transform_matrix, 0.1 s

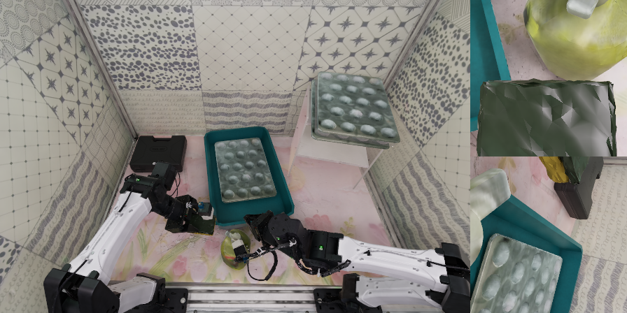R 189 13 211, 63 63 -46, 34 30 89, 2. L 184 172 191, -2 -57 -82, -99 13 -7, 51. Camera -119 55 884, 64 0 -77, 0 -100 0
right matrix: -0.695 0.344 0.631 0.189 0.719 0.302 0.627 0.013 0.025 0.889 -0.457 0.211; gripper: 0.002
left matrix: -0.144 -0.989 -0.019 0.184 -0.811 0.129 -0.570 0.172 0.566 -0.067 -0.821 0.191; gripper: 0.051

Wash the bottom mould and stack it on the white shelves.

right matrix: -0.626 0.426 0.653 0.215 0.776 0.251 0.579 0.005 0.083 0.869 -0.487 0.223; gripper: 0.041
left matrix: -0.031 -0.994 0.105 0.180 -0.825 -0.033 -0.564 0.171 0.564 -0.104 -0.819 0.207; gripper: 0.047
